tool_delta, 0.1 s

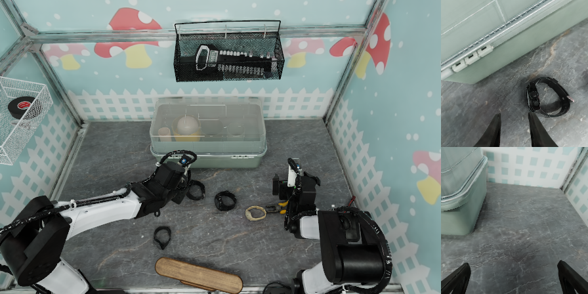R 246 789 498, 5 39 92, 99 -11 -1, 94. L -145 780 470, 14 70 70, 87 25 -43, 31. Camera 886, 0 78 62, 100 0 0

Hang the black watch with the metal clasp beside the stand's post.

R500500500 L502532493500489515499
